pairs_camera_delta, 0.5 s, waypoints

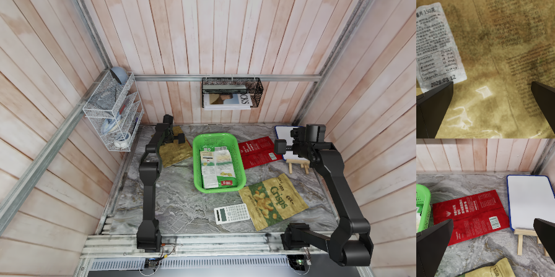R 370 22 768, 1 -18 98, 100 -1 -1, 86. L -239 31 1098, -6 34 94, 99 -10 9, 85. Camera 896, 0 -64 -77

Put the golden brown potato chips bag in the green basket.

L: position x=+0 y=+1 z=+2 grip=-45
